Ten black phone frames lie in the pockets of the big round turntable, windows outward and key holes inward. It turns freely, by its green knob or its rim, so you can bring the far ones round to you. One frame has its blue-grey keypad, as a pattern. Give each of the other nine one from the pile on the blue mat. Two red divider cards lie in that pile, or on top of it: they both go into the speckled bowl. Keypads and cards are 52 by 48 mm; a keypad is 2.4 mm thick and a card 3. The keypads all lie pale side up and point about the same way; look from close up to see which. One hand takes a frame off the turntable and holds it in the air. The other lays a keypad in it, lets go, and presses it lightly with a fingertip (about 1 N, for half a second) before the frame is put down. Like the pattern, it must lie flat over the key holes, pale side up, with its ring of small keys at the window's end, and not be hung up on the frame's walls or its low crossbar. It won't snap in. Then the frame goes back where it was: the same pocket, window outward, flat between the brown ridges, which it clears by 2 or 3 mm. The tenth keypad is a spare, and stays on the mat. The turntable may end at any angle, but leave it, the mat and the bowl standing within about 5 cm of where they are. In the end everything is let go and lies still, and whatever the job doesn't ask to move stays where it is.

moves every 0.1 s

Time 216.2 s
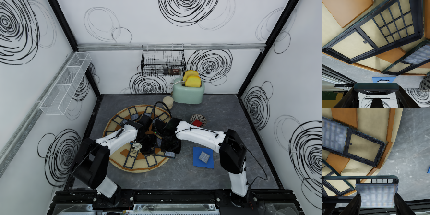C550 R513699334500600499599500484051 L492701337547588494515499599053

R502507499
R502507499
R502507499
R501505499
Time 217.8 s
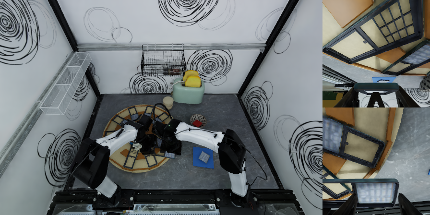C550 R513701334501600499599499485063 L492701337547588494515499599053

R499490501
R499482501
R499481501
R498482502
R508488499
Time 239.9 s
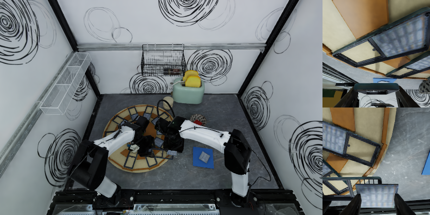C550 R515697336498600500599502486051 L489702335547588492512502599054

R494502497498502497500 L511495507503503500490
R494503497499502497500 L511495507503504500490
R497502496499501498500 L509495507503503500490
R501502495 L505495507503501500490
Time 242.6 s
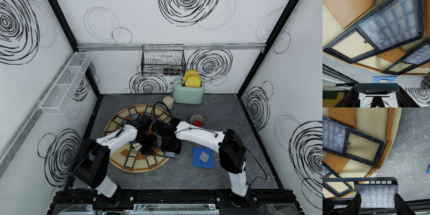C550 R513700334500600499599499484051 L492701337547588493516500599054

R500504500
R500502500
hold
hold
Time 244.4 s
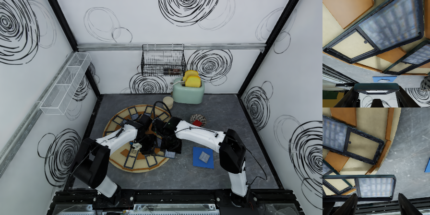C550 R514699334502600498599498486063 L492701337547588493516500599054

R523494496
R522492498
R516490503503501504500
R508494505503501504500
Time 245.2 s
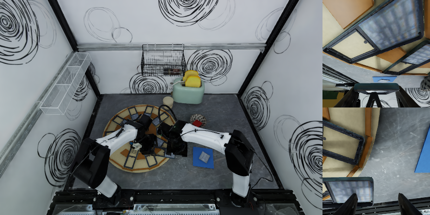C550 R521702331503600497599496487063 L492701337547588493516500599054

R499497505503501504500
R500498505502501503500
R500499505502501503500 L501499499
R500498505502501502500 L502498499
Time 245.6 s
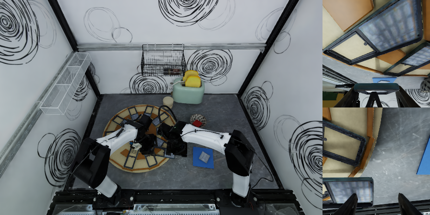C550 R521703332502600498599498487063 L492702337546589493515500599054

R501498504502502502500 L502498499
R501497504502502502500 L502498499
R501497504 L502498499
R501497504 L502498499
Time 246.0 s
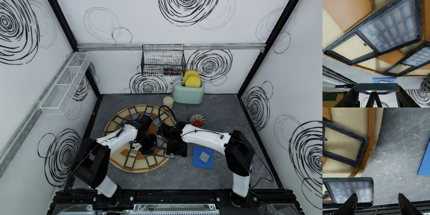C550 R521703332502600498599498487063 L491702337546589493515500599054

R501497504 L502498499
R501497504 L502498499
R501497504 L502498499
R501497504 L502498499
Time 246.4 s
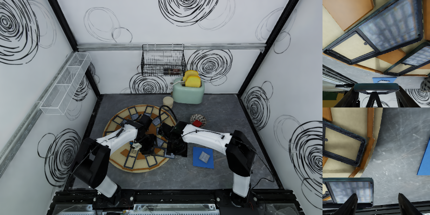C550 R521703332501600498599499487063 L492701337546588493516500599054

R501498503
R500499502
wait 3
R500485500
R500471500
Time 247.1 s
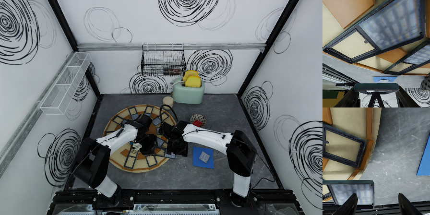C550 R521702332501600499599499486063 L492701337548588492516500599054

R500463501
R501459499 L498501501
R513471495 L487502503502495502490
R523482491498499498500 L476503503502491502490
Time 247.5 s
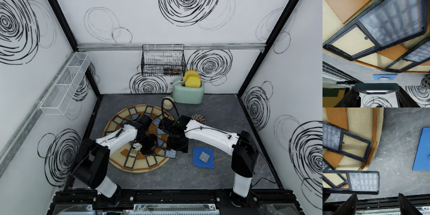C550 R521692334498600501599502485063 L492700337549587493515499599054

R533491490497499498500 L462504502501486503490
R538496489497498497500 L452508502500483503490
R536498489497497498500 L452510501499483503490
R529500492498491499500 L452511499499483503490
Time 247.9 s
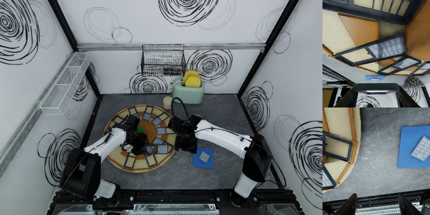C550 R533691332500600500598500482063 L479699338550586504497497600054

R524503494498486499500 L452510498499483503490
R519504496499484500500 L454510497499485503490
R516506498499481500500 L454510496499485503490
R514507499499479501500 L454510495498485503490
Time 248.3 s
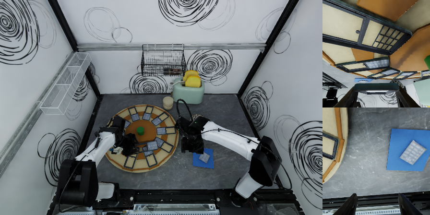C550 R540693332501600499600499493063 L465699340548586515478495597054

R512507501500478501500 L455511494498485502490
R512508501500477501500 L455510494498485502490
R512509501500476502500 L455510493498486501490
R511508502500477502500 L458510493497486501490
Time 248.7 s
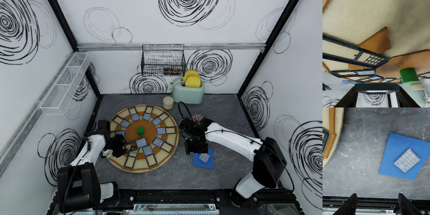C550 R545696332502600499599499511063 L450700340544586525459494591054

R511509502500477502500 L459510493497486500490
R510509502500476502500 L459510493497486500490
R510509501499477501500 L460510493497487500490
R511509502499475501500 L460513494497486499490
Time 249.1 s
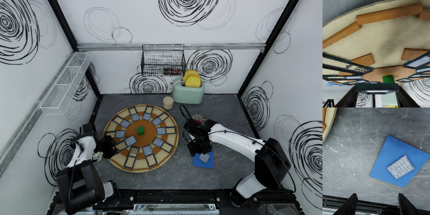C550 R550700333502600499596499529063 L436700340538586533444494582054

R512510503499474502500 L460515495498485499490
R511509501500477502500 L465513497498487499490
R512510501500475502500 L477525499499493500490
R513511502500472502500 L488537500
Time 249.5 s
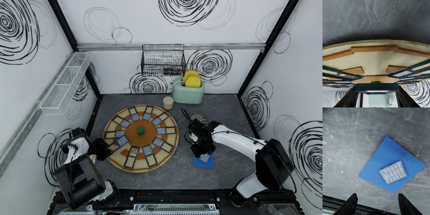C550 R555703334502600499589499546063 L426704339535586537433495574054

R516513504499470502500 L494533500
R517515504499468502500 L497524498
R515515504500467502500 L496511500
R513513503500468503500 L497508499
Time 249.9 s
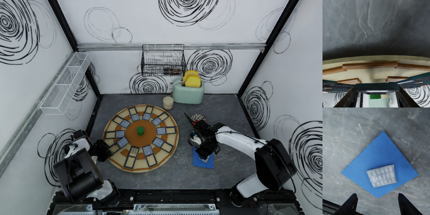C550 R563709335502600499575499567063 L425709340535586537434495575054

R507509503500474503500 L498509496
R502509503500480503500 L499509495
R498509501500486503500 L500508495
R497511499499490502500 L500507495
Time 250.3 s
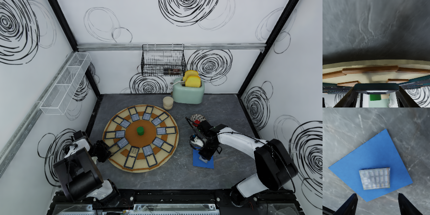C550 R565711337502600501563498578063 L425710339535586537434495575054

R497511498499492502500 L500504497
R497511499498494502500 L499502498
R498512498498494502500
R498513498497495501500
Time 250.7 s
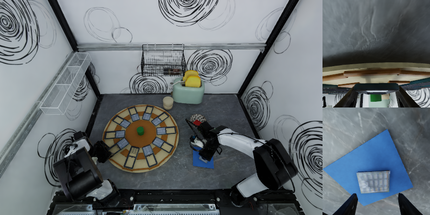C550 R566714337502600503560497580063 L425711339535586537434495575054

R498512496497495501500
R497509496497496501500
R497506496497496501500
R497504496497497501500
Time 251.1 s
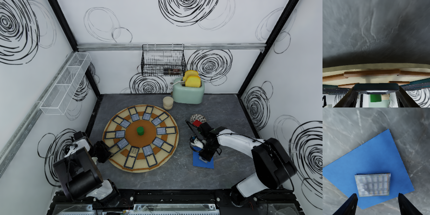C550 R566715337502600503560497580063 L425711339535586536434495575054

R497504495496497501500
R497504495496497501500
R497504496496497501500
R497502496497498502500
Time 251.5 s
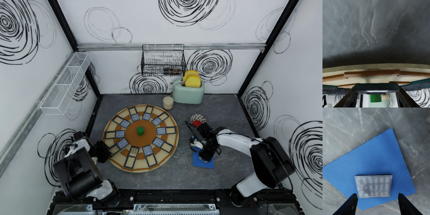C550 R566716337502600501558498582063 L425711339535587536434495575054

R497500497
R497499498
R499499499
hold
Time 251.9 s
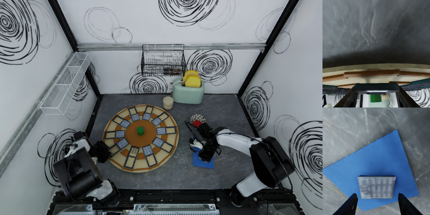C550 R565717336500600500557500582063 L425711339535587536434495575054

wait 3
R500503501 L501501500
R500506501 L501503500
R500508501 L501504500499500499490
R500509501 L501504500
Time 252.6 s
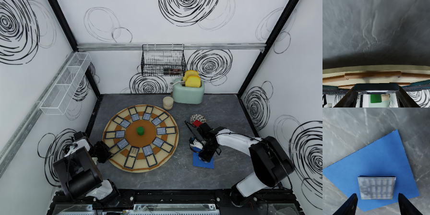C550 R565717336500600499557500582063 L425712339535587535433497575054

R500510500 L501504500499500499490
R500510500 L501504500499500499490
R500508500 L501504500
R500507500 L501504500499500499490
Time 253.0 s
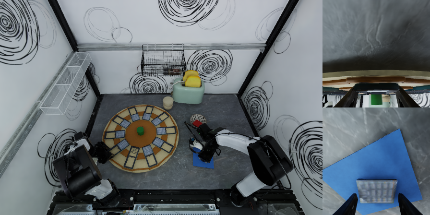C550 R565719336500600499557500582063 L425713338536587534433499575054

R500505500 L501503500
R500505500 L501503500
R500504500
R500504500
